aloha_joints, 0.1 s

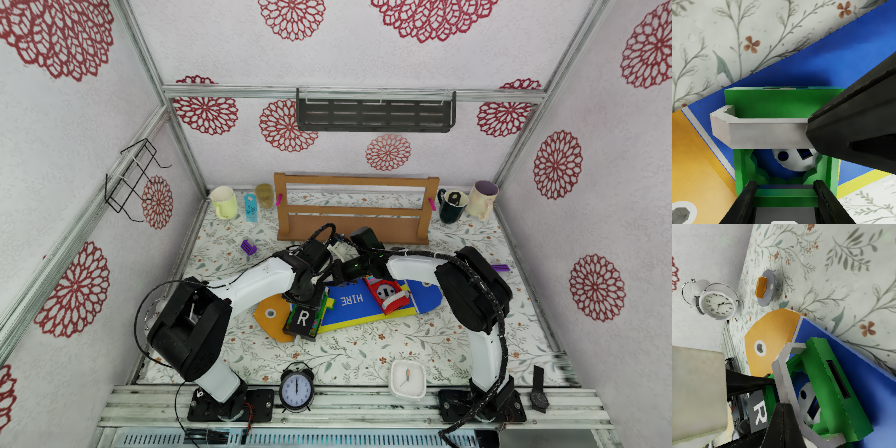R joints 38 119 72 -2 -48 32, 303 94 85, -10 86 -50, 38 -43 -82, 0. L joints -35 92 57 -45 -2 -20, 253 130 66, 17 -8 -98, -28 -96 3, 40. Camera -140 60 876, 64 -1 -77, 0 -100 1
[-0.607, 1.611, 1.003, -0.789, -0.027, -0.344, 0.42, 0.663, 2.074, 1.259, -0.041, -0.837, 0.561, 0.00]

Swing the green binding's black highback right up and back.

[-0.658, 1.405, 0.841, -0.643, -0.113, -0.379, 0.21, 0.663, 2.077, 1.257, -0.045, -0.838, 0.560, 0.00]
